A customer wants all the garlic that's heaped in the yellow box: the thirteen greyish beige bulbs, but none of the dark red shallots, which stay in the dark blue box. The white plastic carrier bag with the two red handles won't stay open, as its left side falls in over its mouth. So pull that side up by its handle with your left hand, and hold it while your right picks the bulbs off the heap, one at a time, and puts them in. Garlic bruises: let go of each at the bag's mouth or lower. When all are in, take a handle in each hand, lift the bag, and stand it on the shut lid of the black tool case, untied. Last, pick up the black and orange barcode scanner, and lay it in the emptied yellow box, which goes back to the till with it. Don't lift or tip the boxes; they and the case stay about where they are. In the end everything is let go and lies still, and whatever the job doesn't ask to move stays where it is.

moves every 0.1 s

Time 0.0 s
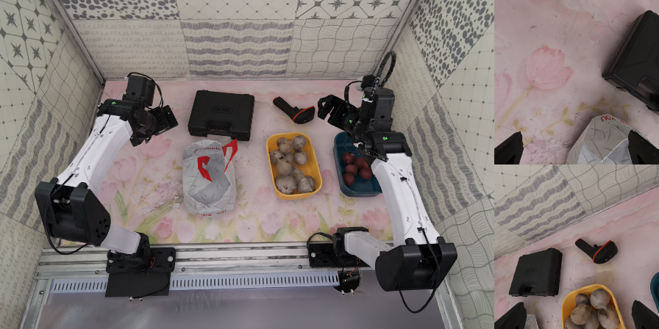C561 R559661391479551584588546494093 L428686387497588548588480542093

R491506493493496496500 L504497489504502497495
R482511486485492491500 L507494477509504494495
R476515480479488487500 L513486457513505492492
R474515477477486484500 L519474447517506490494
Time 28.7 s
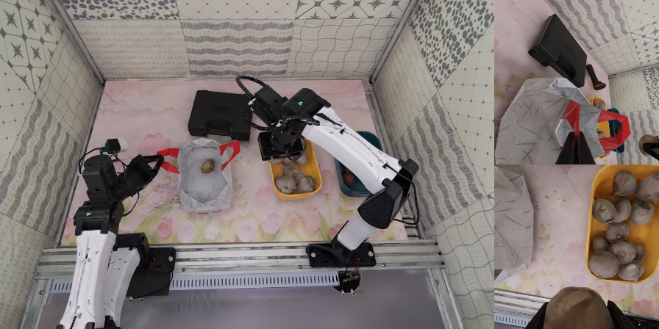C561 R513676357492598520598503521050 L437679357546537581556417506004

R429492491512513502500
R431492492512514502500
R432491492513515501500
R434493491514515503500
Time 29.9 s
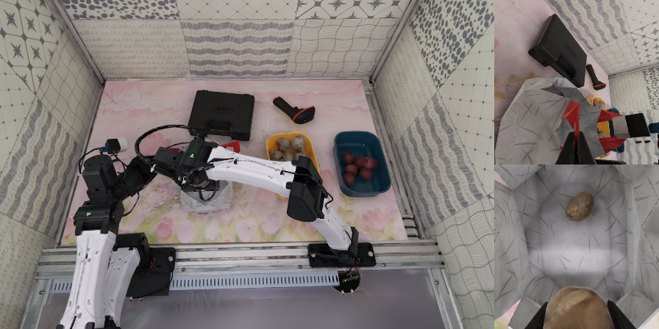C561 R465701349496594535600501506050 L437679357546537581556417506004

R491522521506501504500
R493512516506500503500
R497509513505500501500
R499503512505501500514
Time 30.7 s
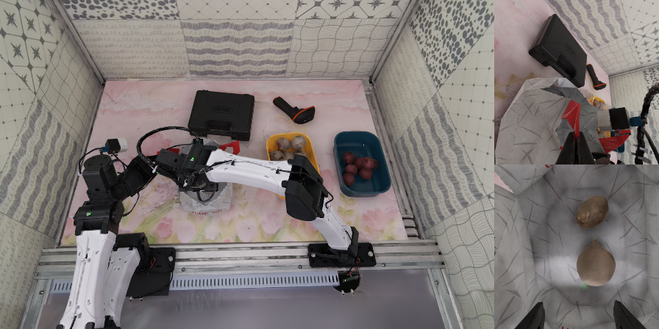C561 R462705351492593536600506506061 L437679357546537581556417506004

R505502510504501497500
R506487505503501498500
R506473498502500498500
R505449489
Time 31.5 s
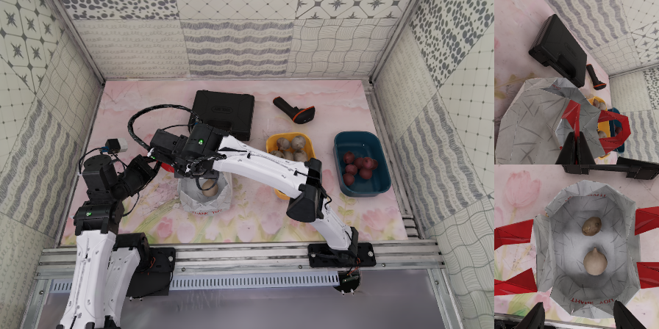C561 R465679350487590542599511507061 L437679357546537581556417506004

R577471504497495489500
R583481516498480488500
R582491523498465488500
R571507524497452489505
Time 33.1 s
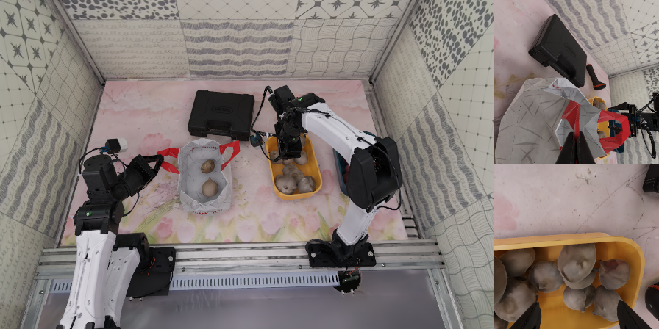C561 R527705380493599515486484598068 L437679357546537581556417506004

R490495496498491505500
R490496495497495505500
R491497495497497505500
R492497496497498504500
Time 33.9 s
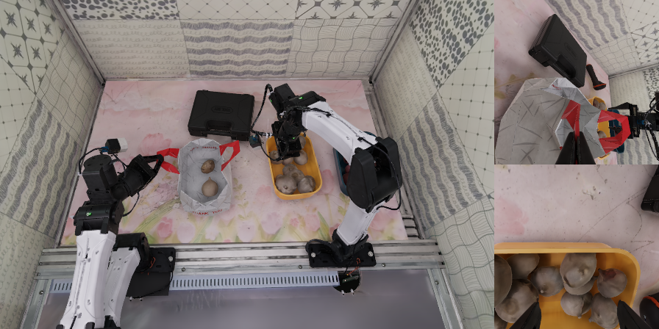C561 R525703379488598513481485597068 L437679357546537581556417506004

hold
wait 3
R499520503
R498538506
R497549507
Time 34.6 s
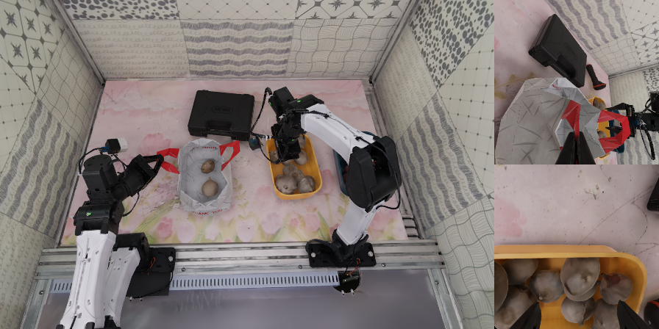C561 R525709379489599511481487597068 L437679357546537581556417506004

R496549509501501499500
R494534512504501501500
R495523513505501501500
R496514511505501501500
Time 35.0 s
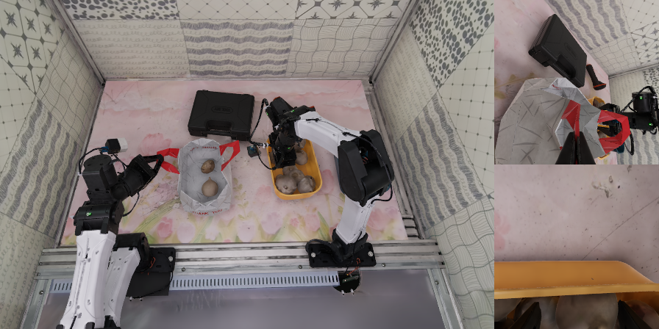C561 R524720380489599511481487597068 L437679357546537581556417506004

R498512508504501500500
R500510504
R501509502
R501507501501501499495
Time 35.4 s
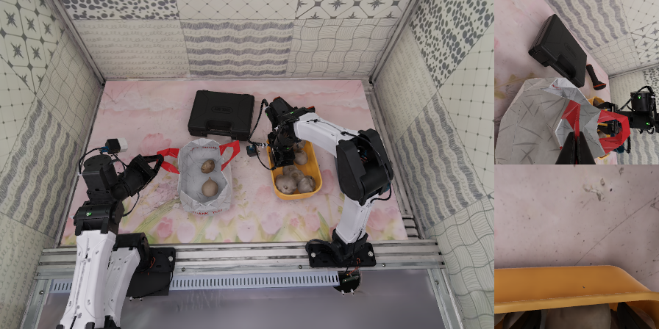C561 R523721382487598513481484597067 L437679357546537581556417506004

R502507500500501499495
R502507500500501499491
R502507500500501498491
R502505500500501499491
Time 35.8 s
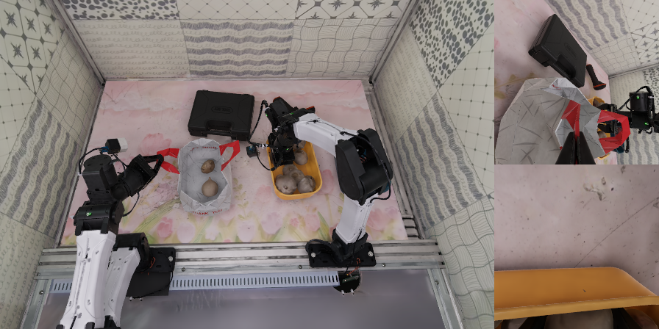C561 R523722382488598513481485597057 L437679357546537581556417506004

R502503500500501499491
R501501500500501499491
R501500500500500499491
R501500500500500499495
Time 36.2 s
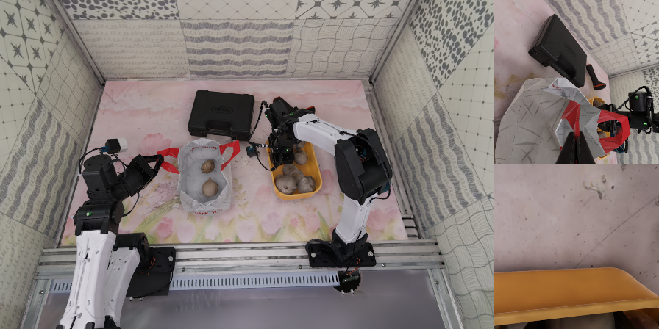C561 R523723382488598513482485597051 L437679357546537581556417506004

R501500500500500499495
R502489498500500499495
R503478496500500500506
R505464494499509501500
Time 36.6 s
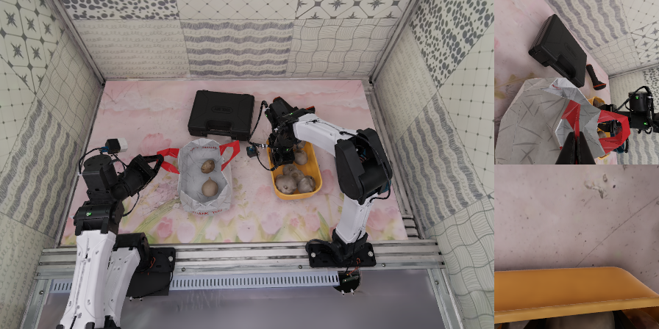C561 R524723382488598513482485597051 L437679357546537581556417506004

R506451493499519502500
R506440492499533505500
R505435491500544507500
R506437487499551508500
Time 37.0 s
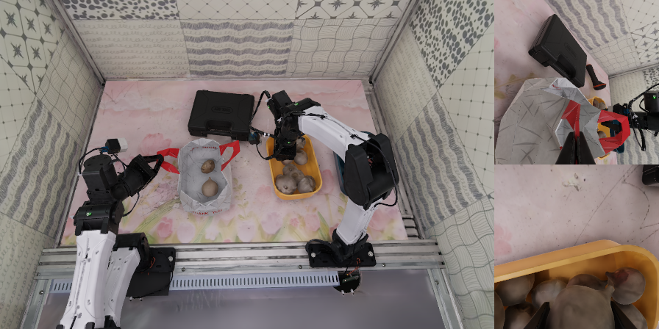C561 R525711381491599513507487599051 L437679357546537581556417506004

R507441482497555508500
R507444478496556509500
R508445475496557509500
R509446472497558509500
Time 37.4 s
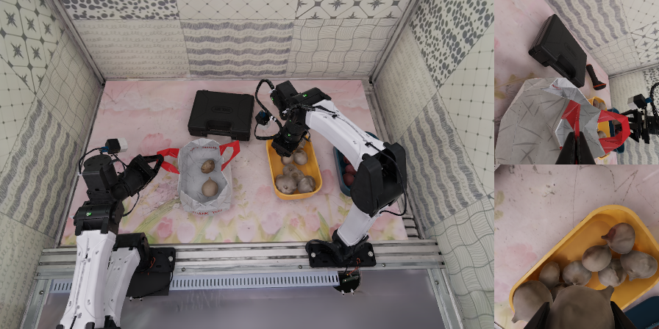C561 R527695376492599514562494578051 L437679357546537581556417506004

R509446471497558509500
R508448471498558508500
R509450472498559508500
R507464479499543506500
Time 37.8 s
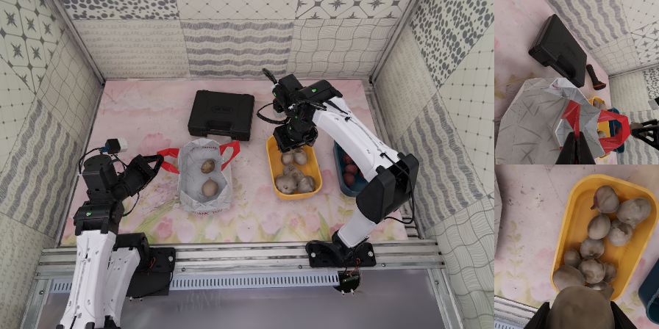C561 R529684370494599514591500540051 L437679357546537581556417506004

R507475486500527504500
R506484492501514503500
R503486497503507502500
R501486499504503503500
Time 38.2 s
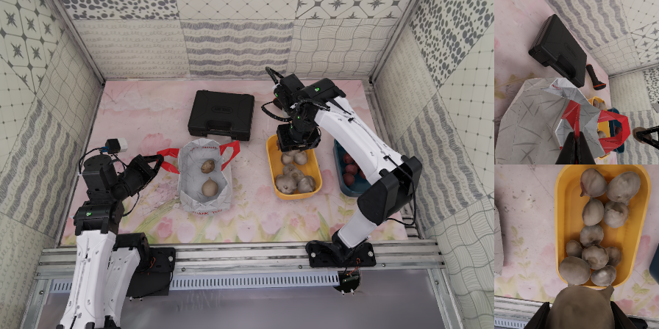C561 R530682366496599511598502519051 L437679357546537581556417506004

R501485500505502503500
R500486500505501502500
R500489500504500502500
R500495500
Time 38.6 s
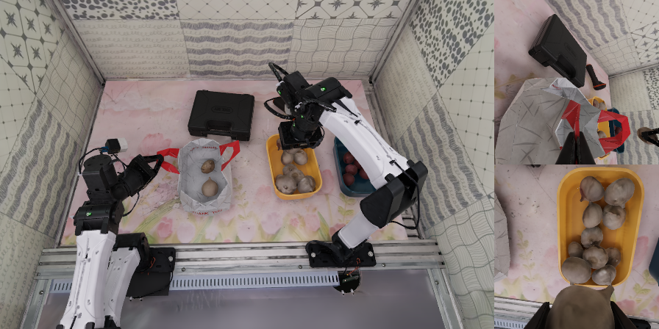C561 R531678366494599516599503517051 L437679357546537581556417506004

R500500500
R500502501
R500502501
R500502501
R500502501
R500502501
R500502501
R500502501
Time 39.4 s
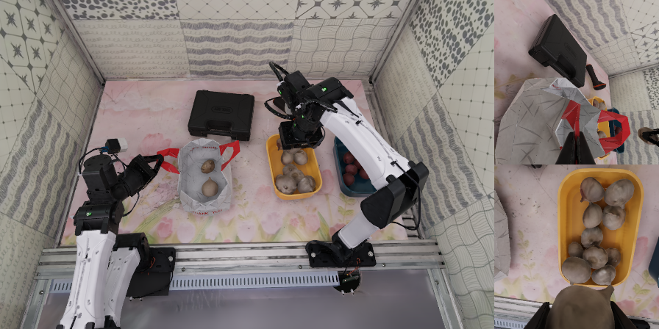C561 R531677366494599516598504517051 L437679357546537581556417506004

R500502501
R500502500
R500502500
R500502500
R500502500
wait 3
R486500496502502498500
R472499492505504497500
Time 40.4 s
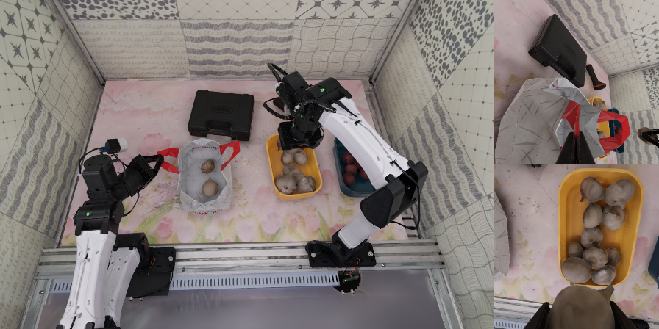C561 R529678366495599516598502518051 L437679357546537581556417506004

R447495485508505496500
R431491482511508497500
R423487483514511499500
R424487483515514500500
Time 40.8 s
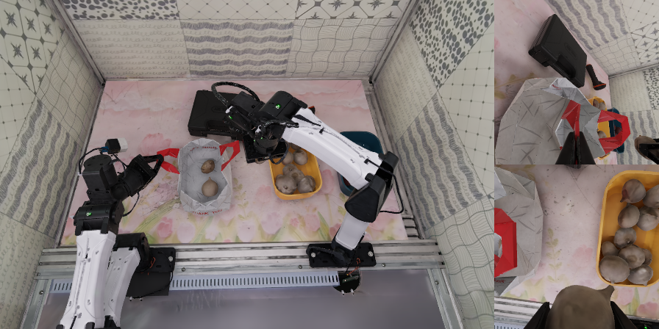C561 R504677357498597525598497521051 L437679357546537581556417506004

R428487483517516505500
R429486484519517509500
R430492488519517511500
R427497495518517512500
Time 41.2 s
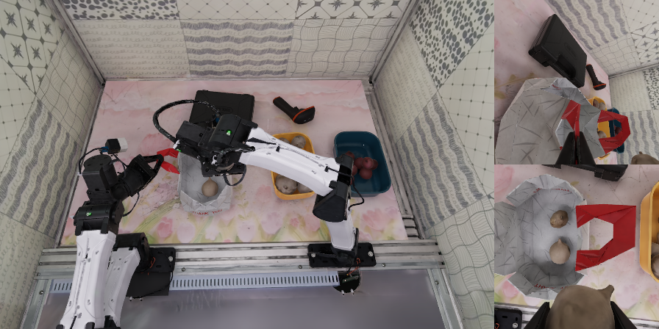C561 R478675349492591540599503513051 L437679357546537581556417506004

R444521518512514504500
R463542536506511496500
R488557551500508488500
R500560560498505486500
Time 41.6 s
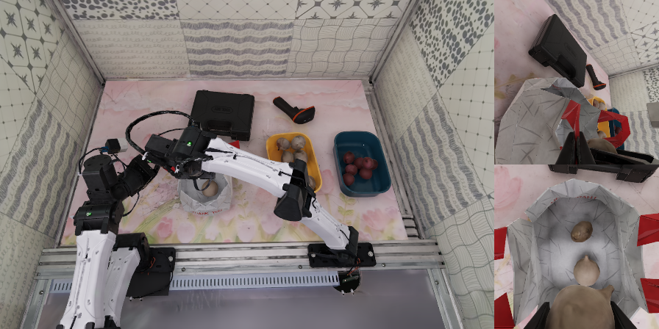C561 R464688354498590544600500505051 L437679357546537581556417506004

R506548551498502488500
R505536537498499492500
R501520522500498496500
R495511513
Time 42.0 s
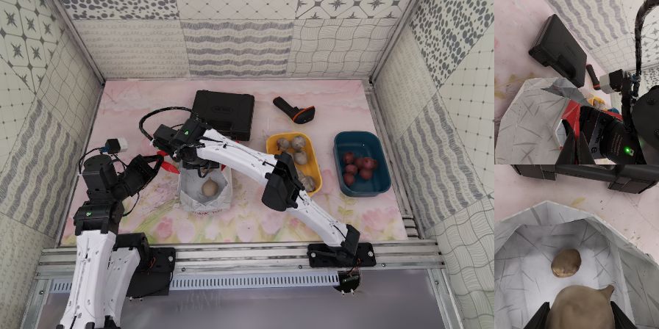C561 R467704370511591540599488501051 L437679357546537581556417506004

R494506509
R496506508
R499506505500499500514
R500507504500500499512
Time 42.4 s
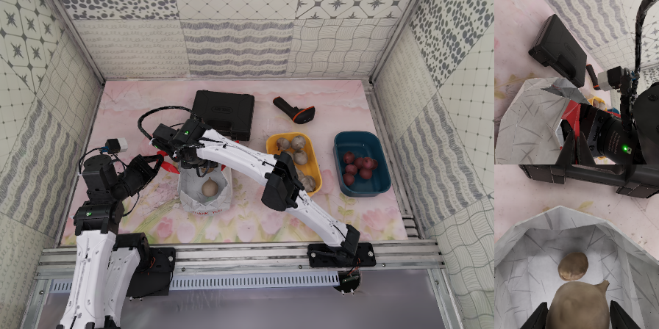C561 R465705371508591542599490503059 L437679357546537581556417506004

R501506503500500499507
R501504502
R501504502
R502503502
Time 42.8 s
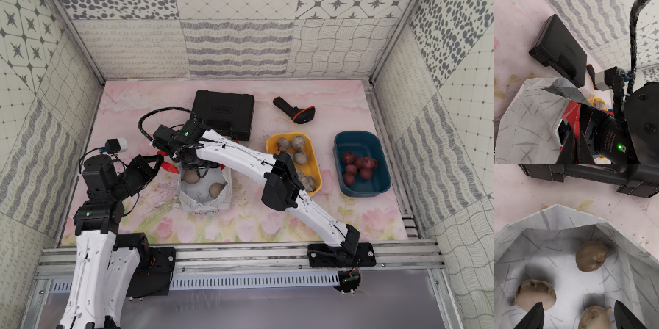C561 R465706371509591541599489503062 L437679357546537581556417506004

R501489493501500501500
R501477483502500502500
R501453465504501507500
R501429450506501511500
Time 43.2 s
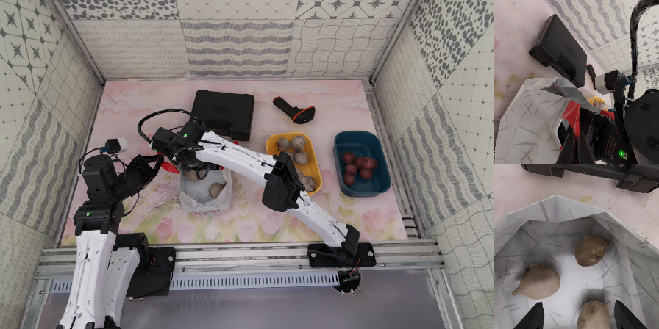C561 R465704367508591541599490503062 L437679357546537581556417506004

R507410441508501516500
R514402442510502520500
R546422463506503511500
R570445484501505502500
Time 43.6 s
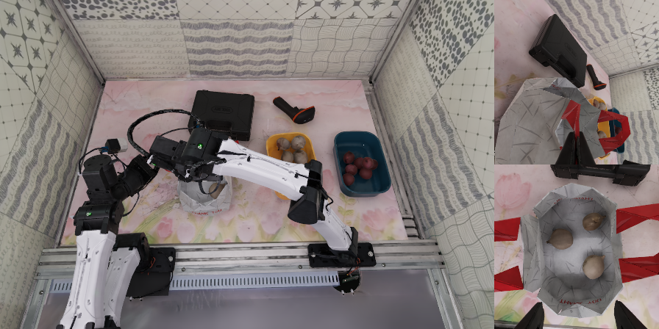C561 R470678349493588546600505506062 L437679357546537581556417506004

R587475506492505495500
R591494518485505493500
R589512520478503493505
R582520516474500494505
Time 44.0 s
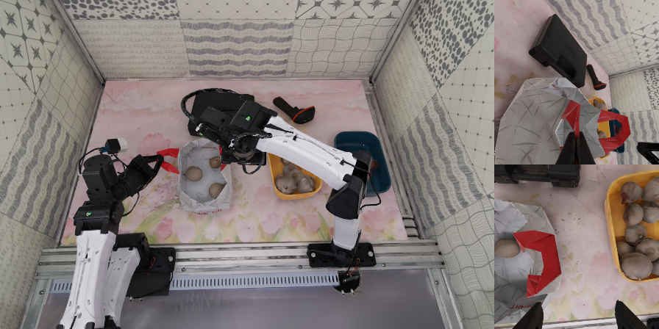C561 R500677359506594534600496495065 L437679357546537581556417506004

R573531511472498496505
R566539510471496498500
R562545510472496502500
R557545513475496506500
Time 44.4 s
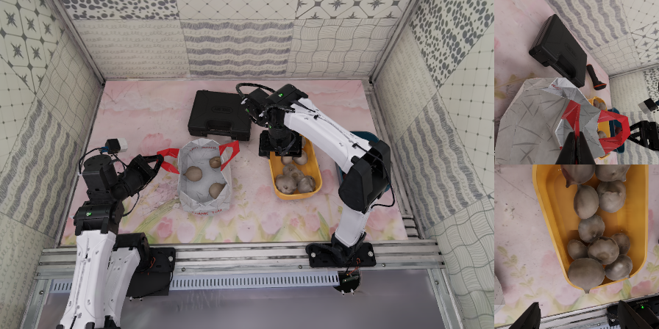C561 R527692366515599503599485491068 L437679357546537581556417506004

R544536511478496509500
R531527509480496509500
R515520505481496509500
R507516500481497508500
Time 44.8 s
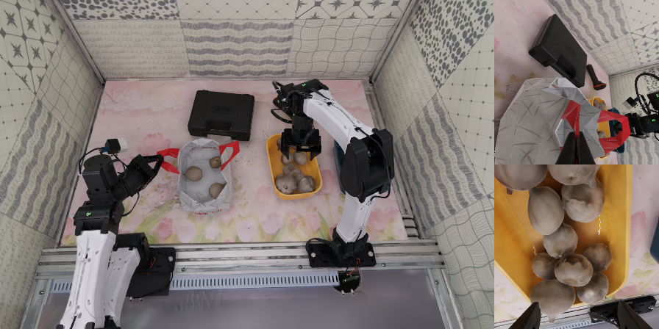C561 R541703371511598483599488491068 L437679357546537581556417506004

R500506496486498507500
R497496494492498506500
R495492492495498504500
R496492492496499503500
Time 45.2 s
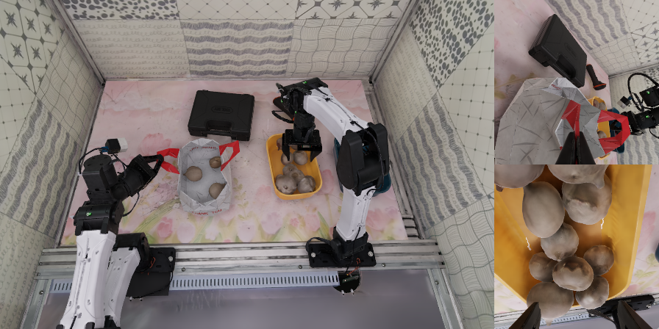C561 R541705371508597476599491494068 L437679357546537581556417506004

R496492493497500502500
R496493493497500502500
R497494495497500502500
R498496496
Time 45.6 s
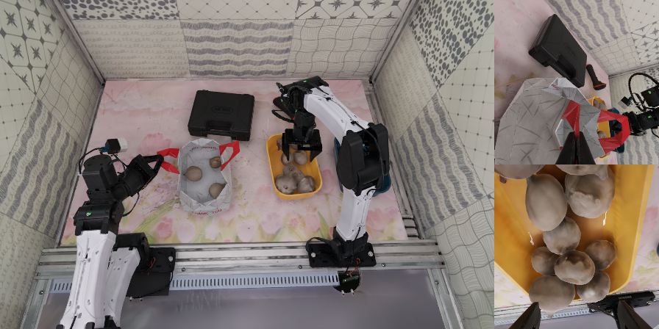C561 R540703370506596474600492494068 L437679357546537581556417506004

R499498498
hold
hold
hold
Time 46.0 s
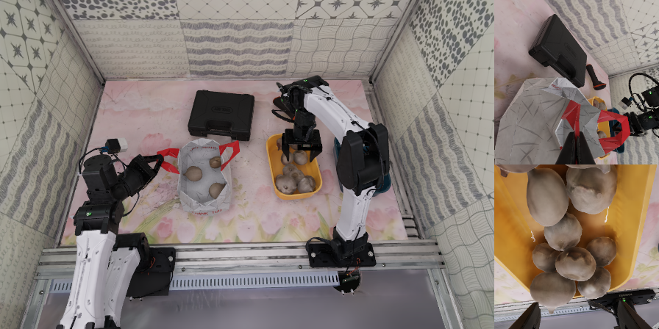C561 R540703370505596473600493494068 L437679357546537581556417506004

hold
R501519495
R501537490499501499500
R501547487
R499543492502501500500
